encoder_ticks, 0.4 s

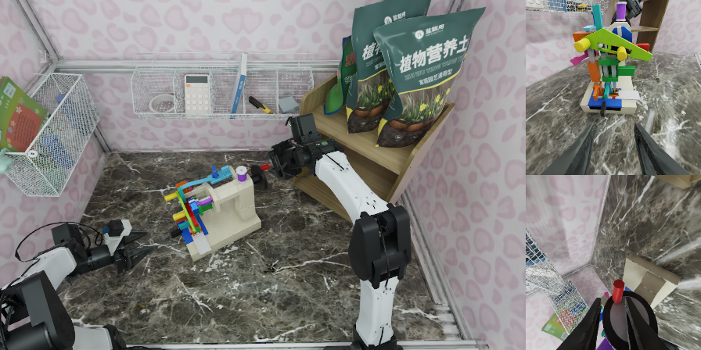R joints 18 112 105 -40 -23 81, 478 -76 216, 47 56 -68, -62 -35 -71, 32. L joints 29 80 37 -35 71 78, 272 270 130, 51 -80 -30, -84 -54 -1, 49. Camera -122 -55 879, 64 0 -77, -1 -100 -1
2256,3322,3243,1588,1792,2975,32,2376,2954,2473,1652,2861,2930,49

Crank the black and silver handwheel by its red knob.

2216,3245,3241,1494,1760,2937,32,2376,2954,2473,1652,2861,2930,50
